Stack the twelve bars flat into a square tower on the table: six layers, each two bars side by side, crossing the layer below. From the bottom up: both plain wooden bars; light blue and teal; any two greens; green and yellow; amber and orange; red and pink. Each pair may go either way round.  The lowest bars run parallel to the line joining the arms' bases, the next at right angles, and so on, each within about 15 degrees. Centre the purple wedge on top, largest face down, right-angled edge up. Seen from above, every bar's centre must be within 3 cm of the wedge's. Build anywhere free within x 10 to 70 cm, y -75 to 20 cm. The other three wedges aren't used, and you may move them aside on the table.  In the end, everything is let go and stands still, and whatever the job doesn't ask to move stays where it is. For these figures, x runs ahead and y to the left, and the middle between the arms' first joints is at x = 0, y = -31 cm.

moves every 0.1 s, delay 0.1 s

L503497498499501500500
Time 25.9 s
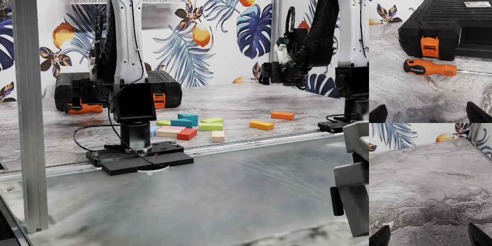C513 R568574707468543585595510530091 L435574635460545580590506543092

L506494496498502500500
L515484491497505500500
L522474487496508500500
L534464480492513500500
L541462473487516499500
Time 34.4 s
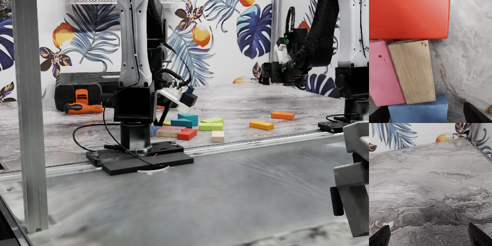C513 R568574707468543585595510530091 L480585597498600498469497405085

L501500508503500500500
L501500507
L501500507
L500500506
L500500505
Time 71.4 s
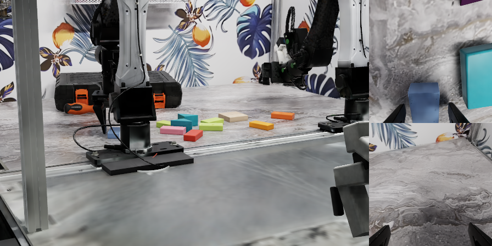C513 R568574707468543585595510530091 L457586595501600499600499503050

L500500500500500500470
L500500500500500500484
L500500500500500500493
L500500500500500500493
L500500500500500500493
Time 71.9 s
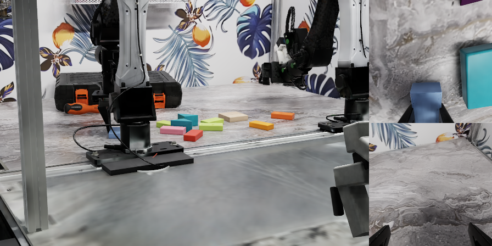C513 R568574707468543585595510530091 L457586595501600499600499503027

L500483499
L501465497
L507464503
L511468512502498500490
L525480516500496500490
L536486519499492499504
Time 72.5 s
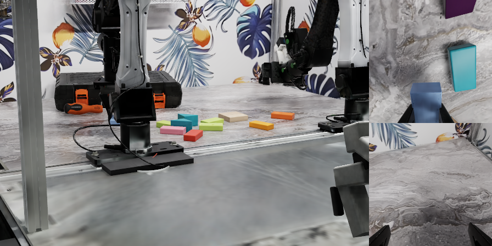C513 R568574707468543585595510530091 L460577597500600499600500501027

L550488530499489499500
L558488537500485499490
L566489544500481499490
L570489546501478499504
L571490547501477499500
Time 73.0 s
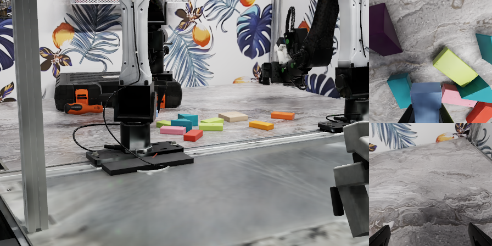C513 R568574707468543585595510530091 L484575612501600498600499507027

L572490546501477499490
L569491544500477500490
L567493541499477500490
L561497537498478500504
L557501532498479500500
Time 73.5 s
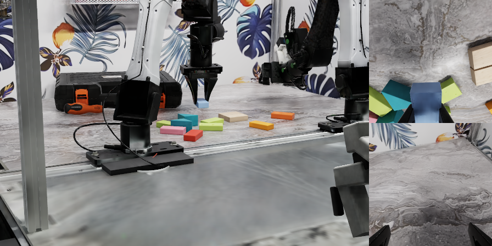C513 R568574707468543585595510530091 L515574633502600500597498526028

L548503525497481500490
L541504520497482501490
L530504513497485501490
L522504509497487501504
L512506503497490501500
